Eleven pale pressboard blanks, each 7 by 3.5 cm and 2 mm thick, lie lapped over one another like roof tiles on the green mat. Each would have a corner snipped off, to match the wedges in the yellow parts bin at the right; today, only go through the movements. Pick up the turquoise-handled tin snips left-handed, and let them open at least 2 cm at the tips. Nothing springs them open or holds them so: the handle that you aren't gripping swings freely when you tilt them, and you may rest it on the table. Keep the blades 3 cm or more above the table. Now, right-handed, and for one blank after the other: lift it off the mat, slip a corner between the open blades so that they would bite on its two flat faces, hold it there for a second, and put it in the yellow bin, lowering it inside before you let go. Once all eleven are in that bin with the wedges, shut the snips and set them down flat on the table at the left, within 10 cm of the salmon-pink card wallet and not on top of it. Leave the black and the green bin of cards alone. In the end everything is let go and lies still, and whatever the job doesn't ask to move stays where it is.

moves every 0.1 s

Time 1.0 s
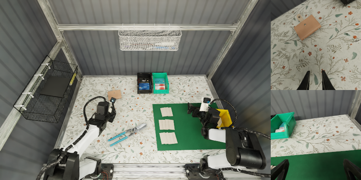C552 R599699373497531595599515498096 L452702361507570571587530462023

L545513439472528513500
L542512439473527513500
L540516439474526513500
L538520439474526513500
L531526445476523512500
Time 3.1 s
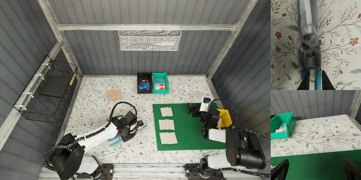C552 R599699373497531595599515498096 L481717328514597519543512410023

hold
hold
L503507500
L504512499501500498500
L504516498
L501517499
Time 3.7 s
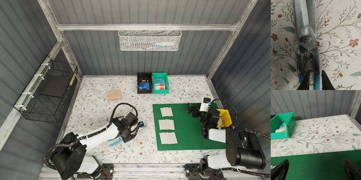C552 R599699373497531595599515498096 L482719327514597519541512410023

L500516499
L499515500
L498514500
L498514500
L497514500
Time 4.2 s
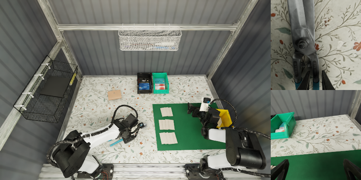C552 R599699373497531595599515498096 L482723328515597519541512410023

L497512500
L497510499
L497507499
L497506498
L496506497
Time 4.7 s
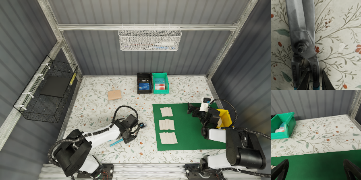C552 R599699373497531595599515498096 L483724328515597520541512410023

L496506497
L496505497
L498503499
hold
L498502499
